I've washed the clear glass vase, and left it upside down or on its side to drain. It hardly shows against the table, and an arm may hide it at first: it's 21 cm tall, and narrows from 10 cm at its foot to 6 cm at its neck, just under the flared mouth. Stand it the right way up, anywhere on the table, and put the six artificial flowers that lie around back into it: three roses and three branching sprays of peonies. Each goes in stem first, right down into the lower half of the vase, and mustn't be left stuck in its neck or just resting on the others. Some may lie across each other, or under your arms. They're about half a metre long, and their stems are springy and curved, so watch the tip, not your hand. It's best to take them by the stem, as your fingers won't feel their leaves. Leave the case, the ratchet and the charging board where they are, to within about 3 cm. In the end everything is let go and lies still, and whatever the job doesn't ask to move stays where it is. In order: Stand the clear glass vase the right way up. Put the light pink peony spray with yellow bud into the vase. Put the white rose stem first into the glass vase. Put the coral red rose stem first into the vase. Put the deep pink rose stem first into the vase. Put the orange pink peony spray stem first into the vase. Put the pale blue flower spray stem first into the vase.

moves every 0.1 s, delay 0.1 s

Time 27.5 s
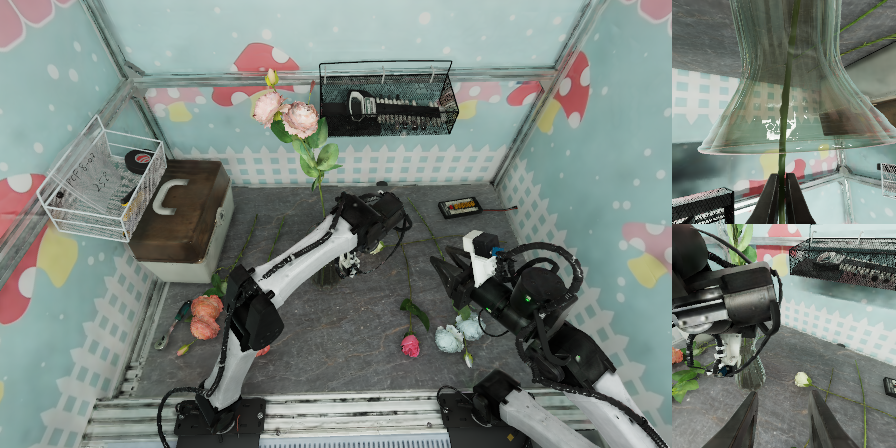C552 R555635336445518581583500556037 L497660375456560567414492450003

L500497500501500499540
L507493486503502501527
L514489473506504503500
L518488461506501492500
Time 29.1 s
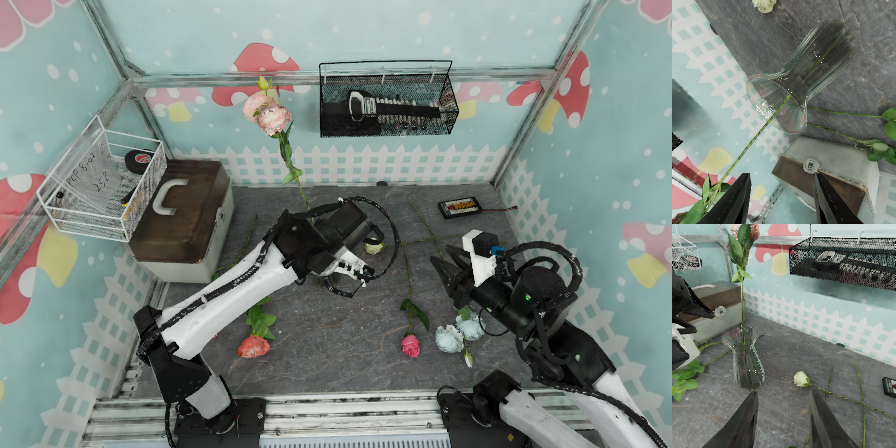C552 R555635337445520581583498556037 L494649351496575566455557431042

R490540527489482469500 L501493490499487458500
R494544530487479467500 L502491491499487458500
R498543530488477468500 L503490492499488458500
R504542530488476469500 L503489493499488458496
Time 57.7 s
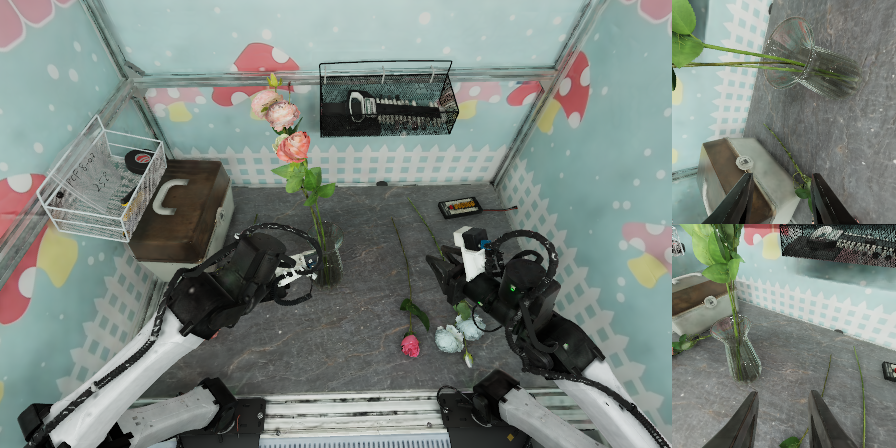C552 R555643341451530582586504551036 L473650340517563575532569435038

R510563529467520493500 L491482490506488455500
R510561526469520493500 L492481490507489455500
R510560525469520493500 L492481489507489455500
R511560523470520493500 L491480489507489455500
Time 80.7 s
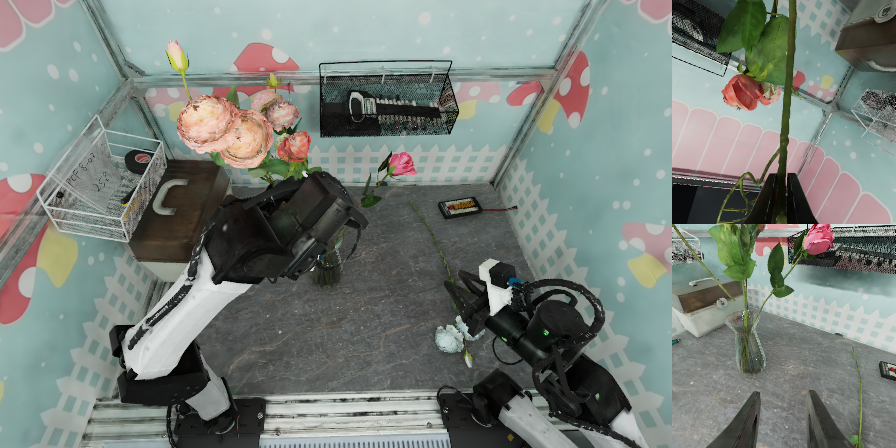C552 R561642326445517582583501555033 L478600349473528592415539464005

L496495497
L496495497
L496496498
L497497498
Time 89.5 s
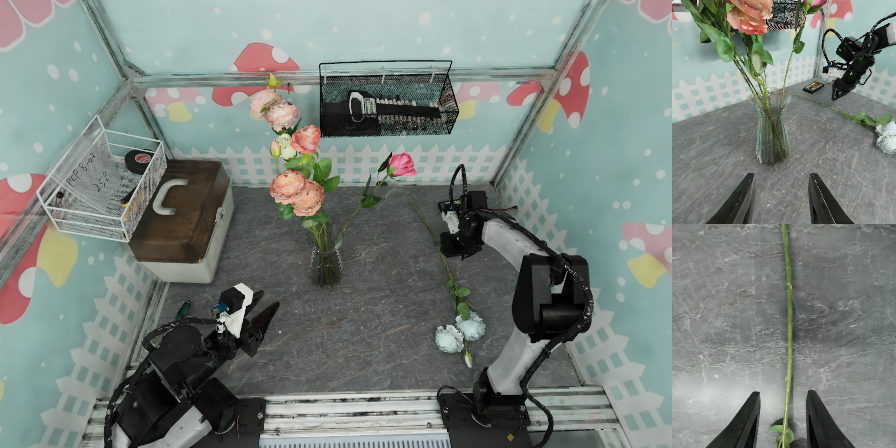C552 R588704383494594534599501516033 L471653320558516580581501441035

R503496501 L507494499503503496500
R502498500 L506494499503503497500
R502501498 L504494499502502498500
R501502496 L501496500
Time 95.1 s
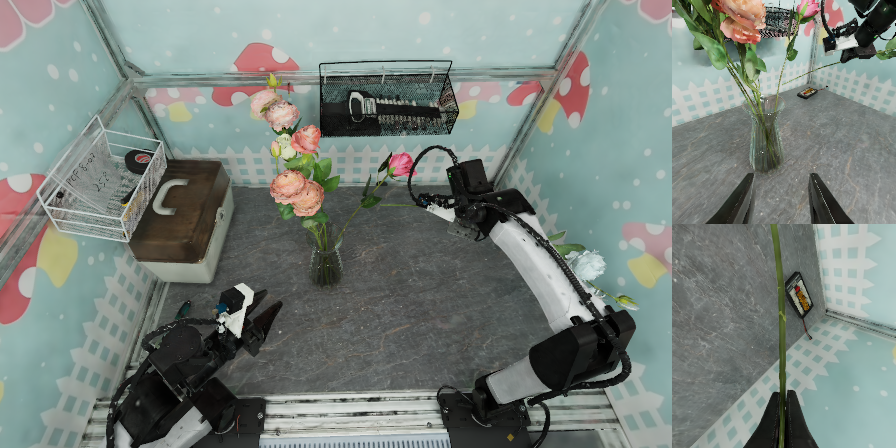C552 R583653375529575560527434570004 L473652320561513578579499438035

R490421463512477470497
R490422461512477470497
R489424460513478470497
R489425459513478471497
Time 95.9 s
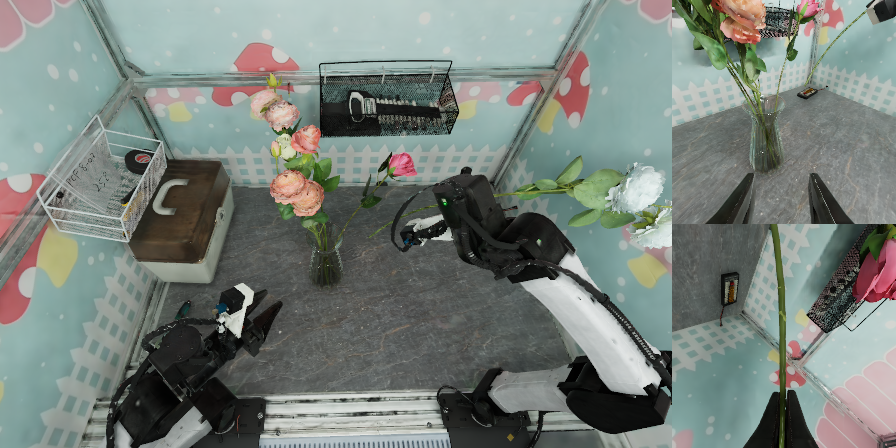C552 R562617356518544588451426547004 L473652320561513578579499438035

R446439495521490486497
R437449503520494489497
R441467504516497493497
R448477501513498496497
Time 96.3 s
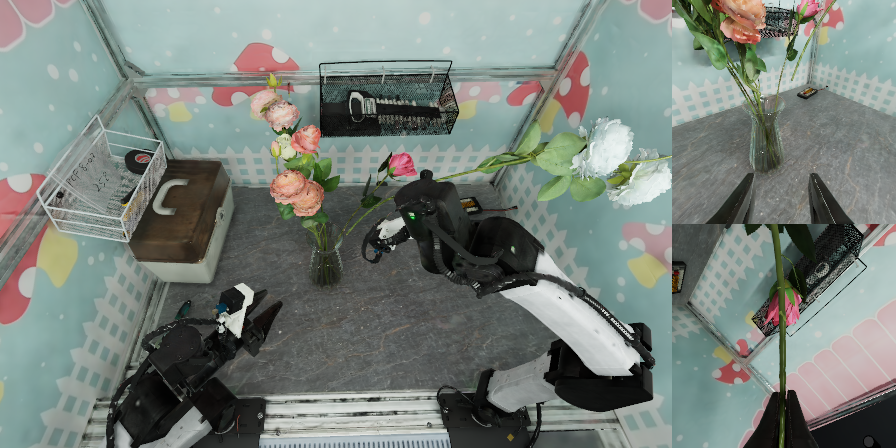C552 R539606354507527596432431525004 L473652320561513578579499438035

R476477498510501501497
R498473496509502504497
R513470496508504506497
R516471495507503507497
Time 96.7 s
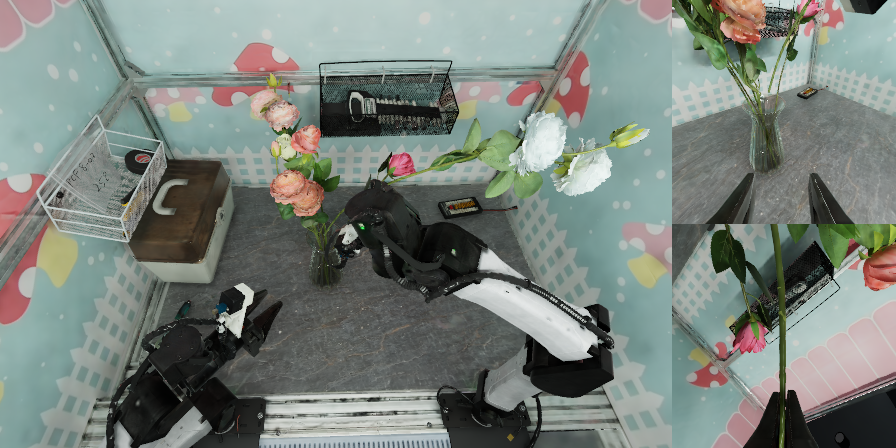C552 R526607356505522597426435519004 L473652320561513578579499438035

R516474494505503506497
R516475494505502506497
R515477494504502506497
R512484494503501504497
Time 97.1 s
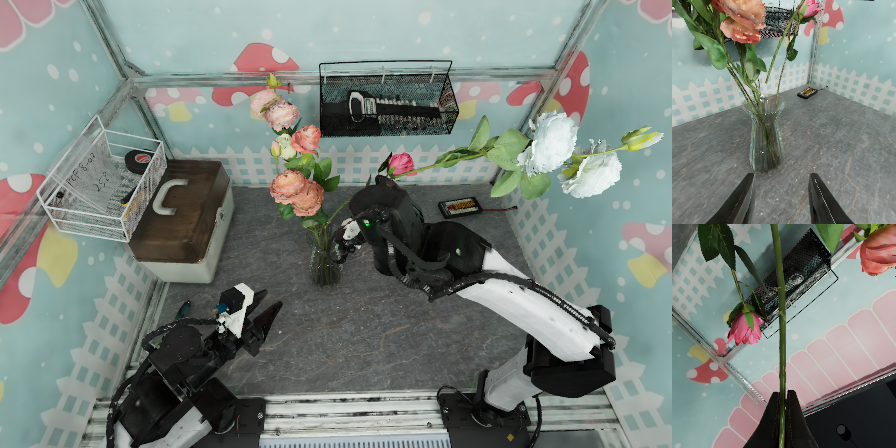C552 R527604355506519598428433518004 L473652320561513578579499438035

R506490496502501503497
R501498499
R497503501
R496504501
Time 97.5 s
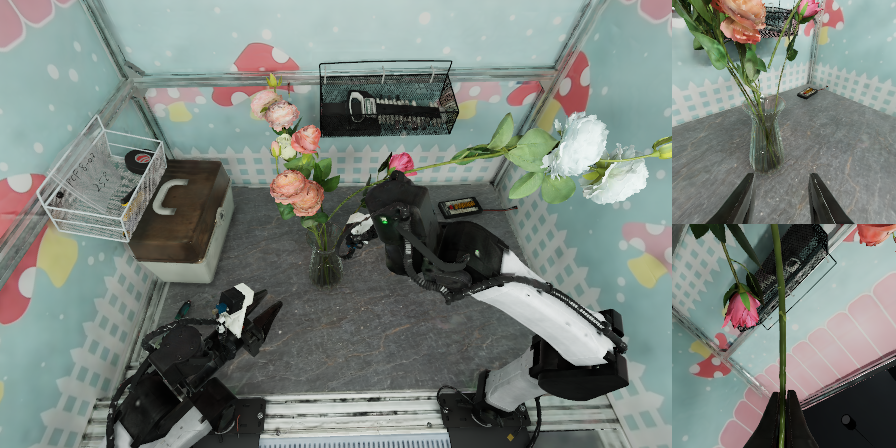C552 R531599354507516598431430517004 L473652320561513578579499438035

R496504501
R496504501
R496504501
R496504501
R497504501
R497504501
R497504501
R488514506498500497497
R480523511497500496497
R475534515496500493497
R475540516495501491497
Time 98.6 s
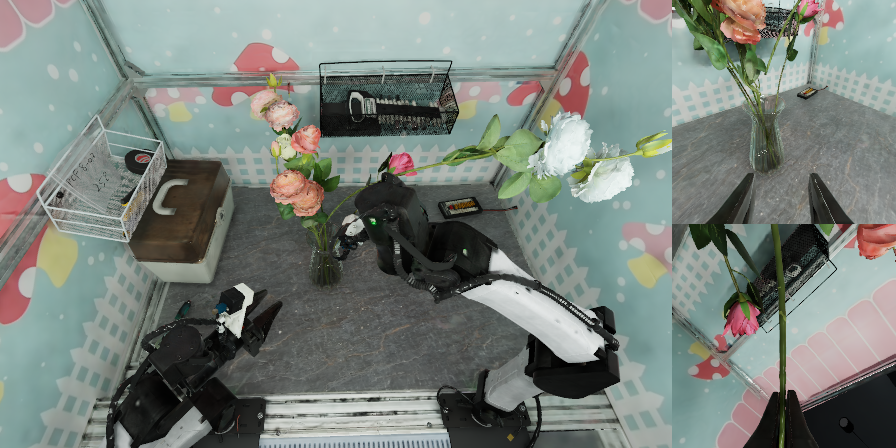C552 R527603355508518598429432518004 L473652320561513578579499438035

R479540514494501490497
R482538513494500491497
R484539512494500491497
R485542513494500491497
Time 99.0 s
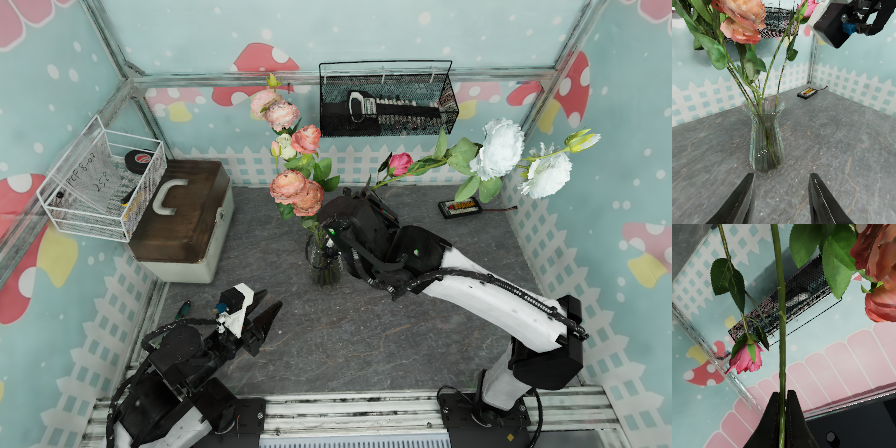C552 R519616359510522597421442521004 L473652320561513578579499438035

R483545514494500491497
R481548515493500491497
R480551515492499491497
R480554514490498490497
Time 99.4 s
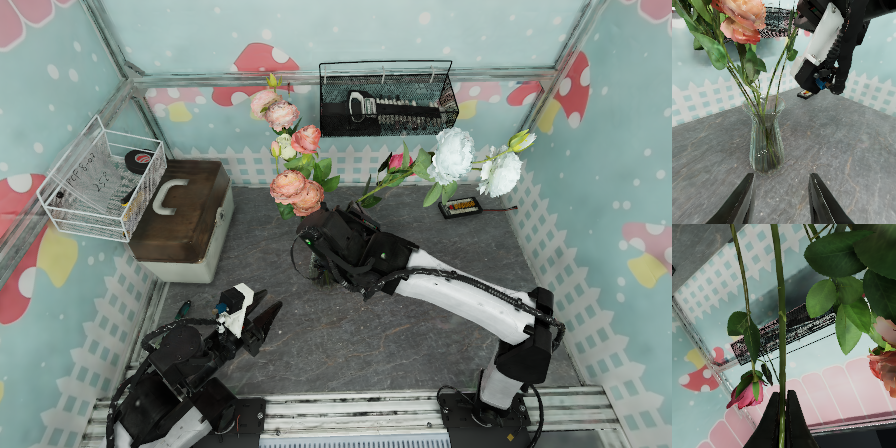C552 R512630363512527596415453524004 L473652320561513578579499438035

R483557512488496489497
R486559511487496487497
R492556509487496486497
R496551508488497486497
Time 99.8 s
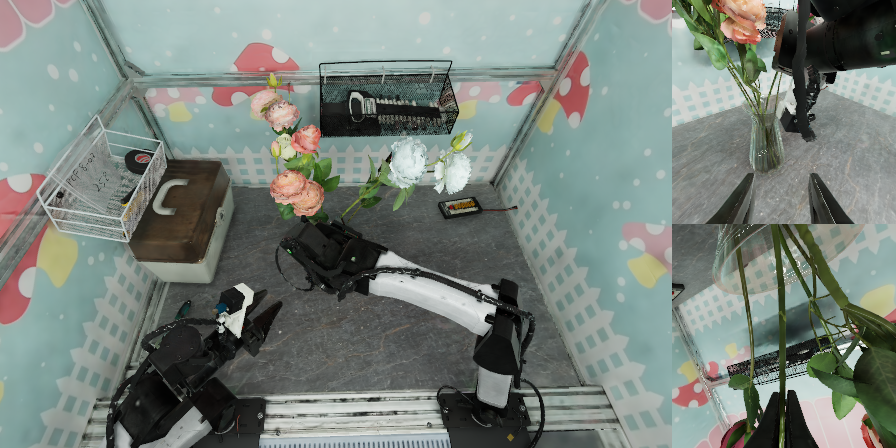C552 R505647366512535593410464525004 L473652320561513578579499438035

R502535506491499489497
R506521505494500491497
R508511503496500493497
R510506502497501494497
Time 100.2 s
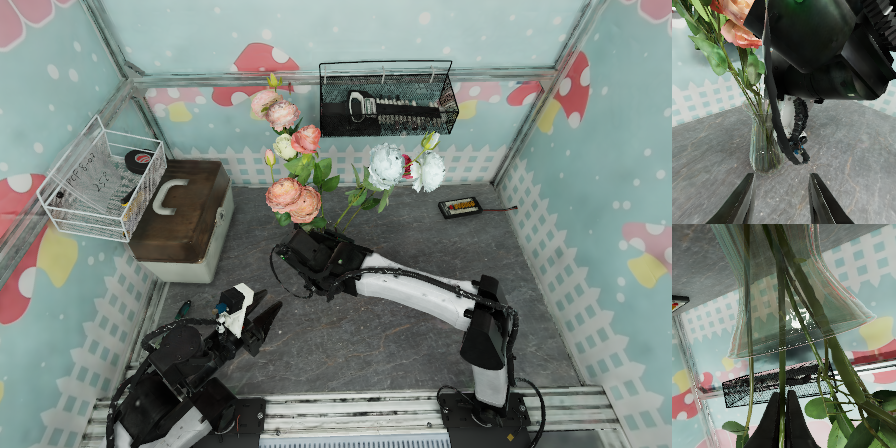C552 R503656367512541591407471525004 L473652320561513578579499438035

R510506502497501494497
R509506502497501494497
R509506502498501494497
R508504501498501494497
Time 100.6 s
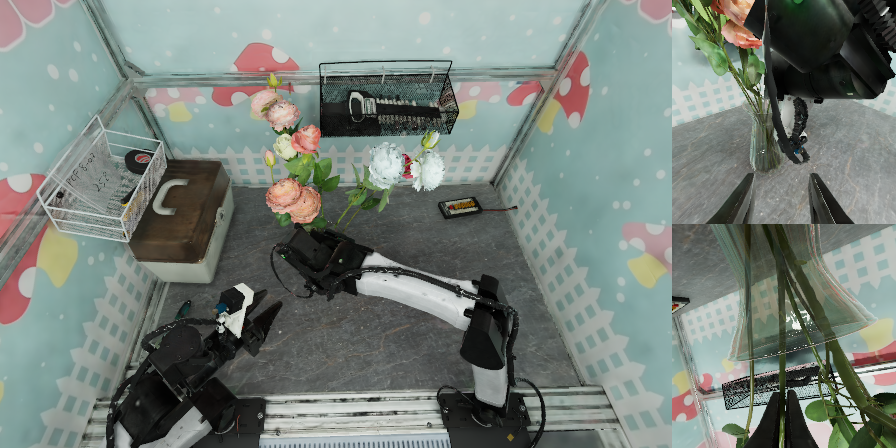C552 R503656367511542590407472525004 L473652320561513578579499438035

R507503501499501495497
R505502500500501496497
R502501500
hold
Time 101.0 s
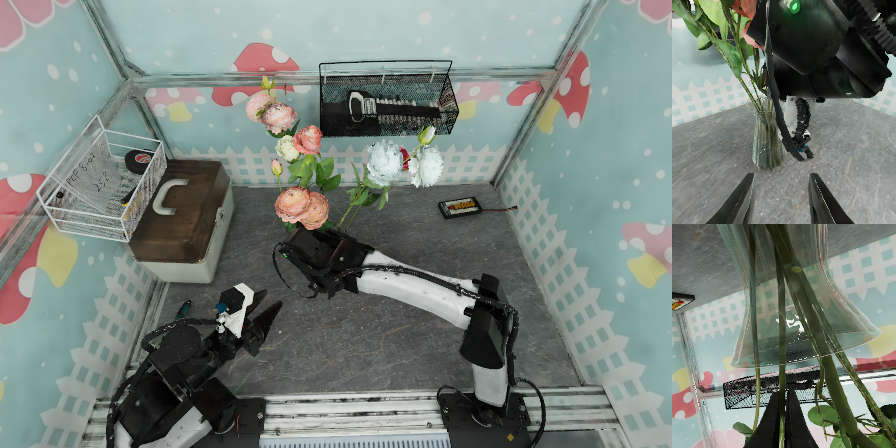C552 R505657367514543589406476526004 L473652320561513578579499438035

hold
hold
hold
hold
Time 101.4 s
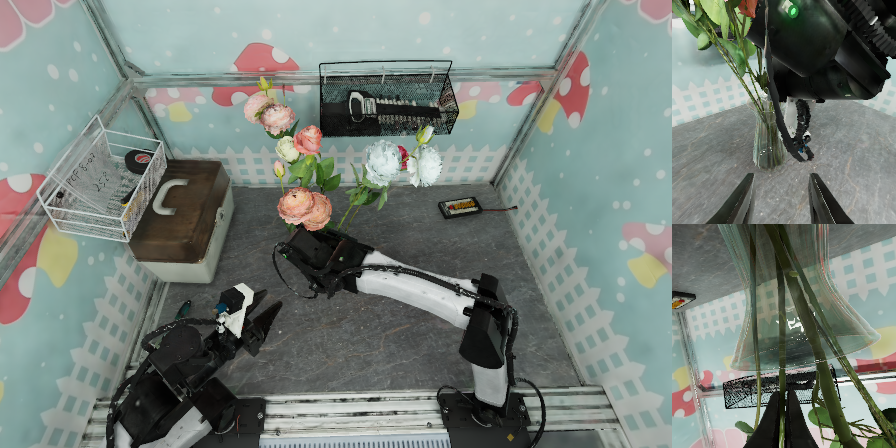C552 R505658367514543589406477526004 L473652320561513578579499438035

hold
hold
hold
hold
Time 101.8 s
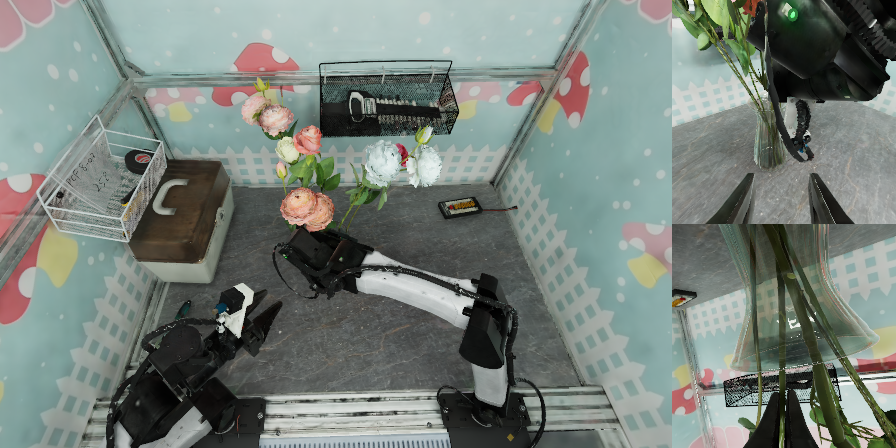C552 R505658367515542589406478526004 L473652320561513578579499438035

hold
hold
R499499500500500501523
R499499500500500501523
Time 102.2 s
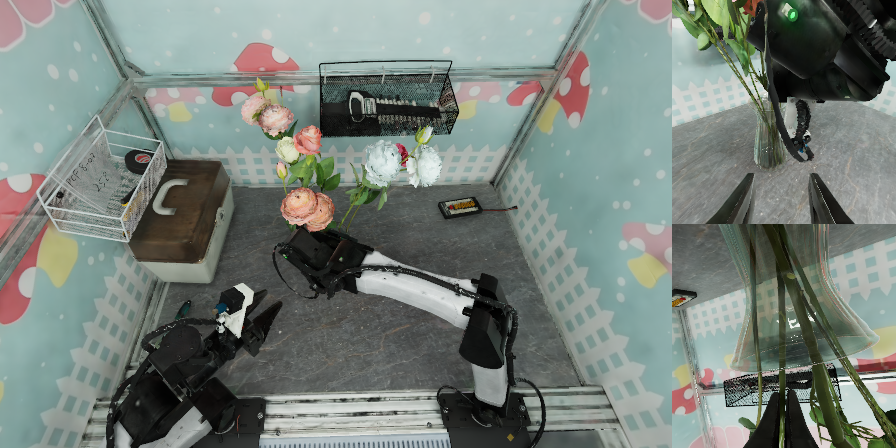C552 R506658367515542589406478526006 L473652320561513578579499438035

R499499483500501501517
R497501465
R496505443498502513500
R496508429498503526500
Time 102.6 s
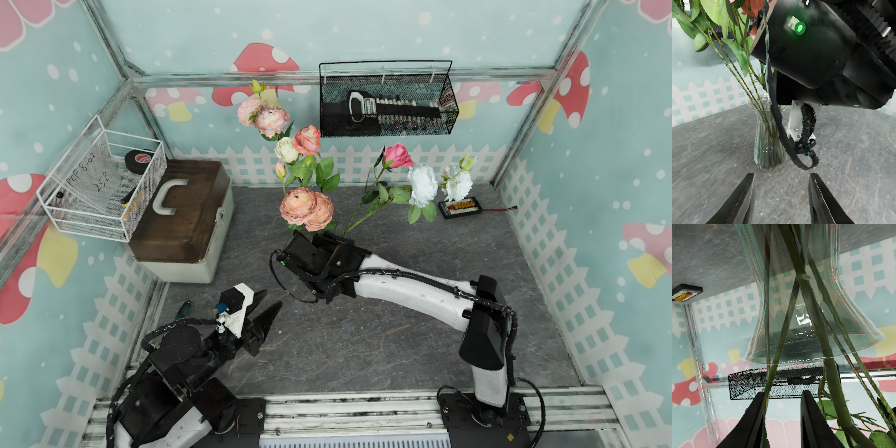C552 R506658363517540590406480527025 L473652320561513578579499438035

R511512429495505535500
R525509436494507541500
R529504453492509545500
R522503465489510547500
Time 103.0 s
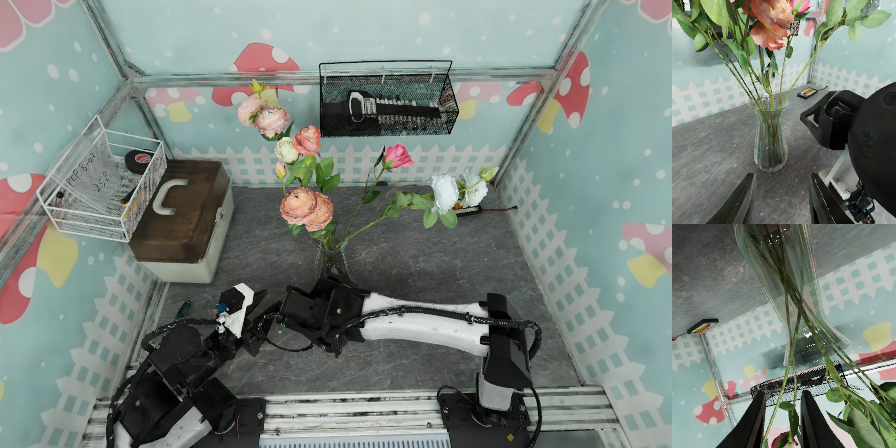C552 R508665341508545589413460528025 L473652320561513578579499438035

R512504477487510548500
R504505484486510548500
R499504487486509548500
R497501490486509549500
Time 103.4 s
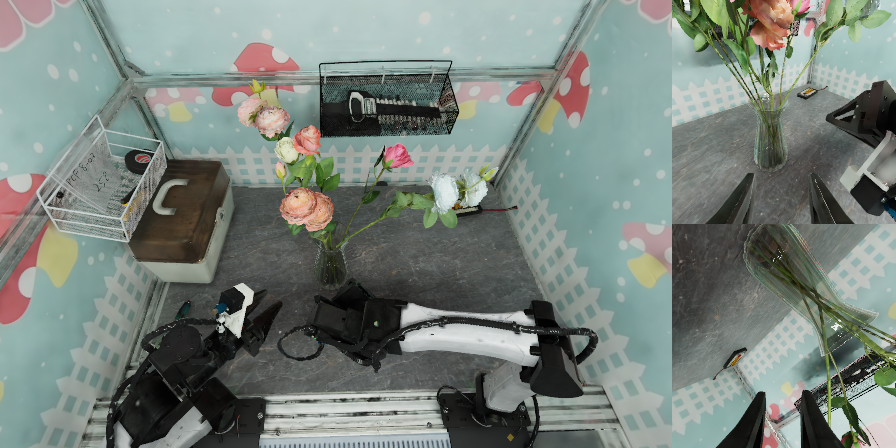C552 R516667335499553585435435540025 L473652320561513578579499438035

R497499490486509549500
R497498491486509550500
R496497491486508550506
R495497491486508550506
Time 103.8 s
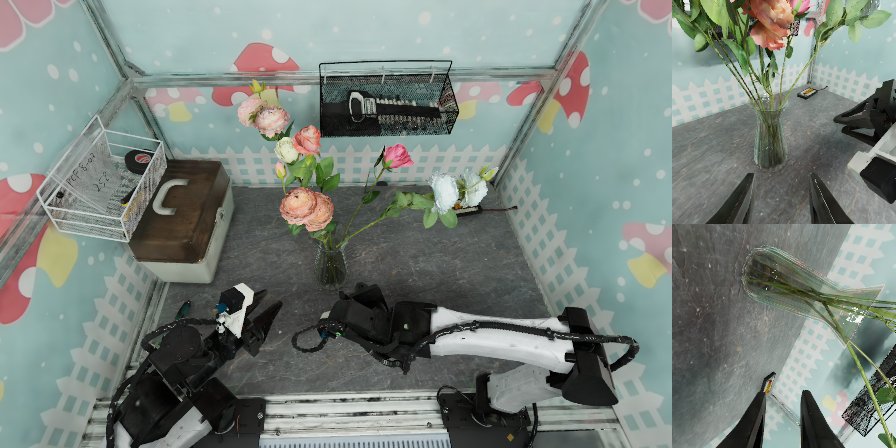C552 R520670333487559580467421552027 L473652320561513578579499438035

R494496491486508550505
R492494491486507551500
R492492492486507551500
R491490493486506552500
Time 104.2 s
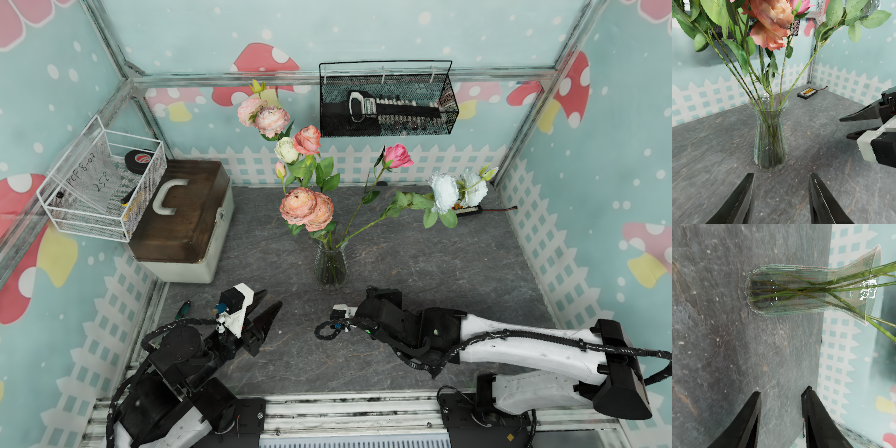C552 R524674332474560576502422562032 L473652320561513578579499438035

R490487493487506552500
R490486493487506552500
R490484493487505552500
R491482494488505552500
